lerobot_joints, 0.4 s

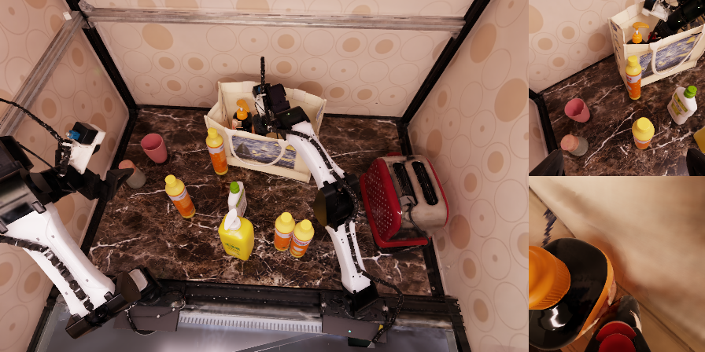R joints 34 137 139 -49 -2 0, 539 6 193, 57 36 -74, 51 -86 -2, 22. L joints 39 68 108 -95 50 58, 216 316 424, 77 -35 -53, -50 -86 -15, 95. Camera -119 -42 977, 50 3 -87, 6 -100 0
{"right_j1.pos": 34.5, "right_j2.pos": 137.0, "right_j3.pos": 139.5, "right_j4.pos": -49.4, "right_j5.pos": -1.6, "right_j6.pos": -0.5, "right_grip.pos": 23, "left_j1.pos": 38.6, "left_j2.pos": 67.6, "left_j3.pos": 108.4, "left_j4.pos": -95.4, "left_j5.pos": 50.1, "left_j6.pos": 57.7, "left_grip.pos": 100}

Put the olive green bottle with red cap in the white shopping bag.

{"right_j1.pos": 34.4, "right_j2.pos": 136.3, "right_j3.pos": 139.9, "right_j4.pos": -50.2, "right_j5.pos": 0.6, "right_j6.pos": -0.3, "right_grip.pos": 0, "left_j1.pos": 38.6, "left_j2.pos": 67.6, "left_j3.pos": 108.4, "left_j4.pos": -95.4, "left_j5.pos": 50.1, "left_j6.pos": 57.7, "left_grip.pos": 100}
